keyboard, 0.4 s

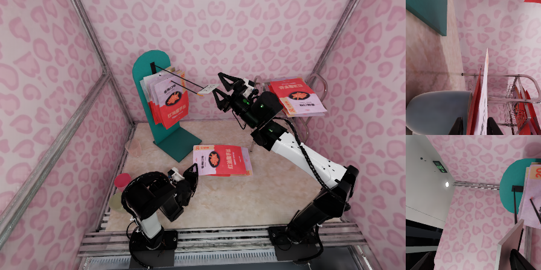R 53 326 526, -67 -35 66, -25 94 24, 69. L -40 752 442, 27 10 96, 3 -100 9, 24. Camera 870, 0 75 66, 100 0 0

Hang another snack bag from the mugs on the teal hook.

R> x1 L> f1 x20
